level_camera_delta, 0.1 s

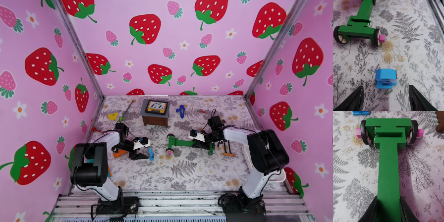R 156 839 434, -71 70 7, 9 -1 100, 28. L -120 814 374, 77 64 0, 0 0 -100, 65. Camera 885, -1 77 64, 100 1 0

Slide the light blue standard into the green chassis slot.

R500500500500500500472 L504508501500500500499
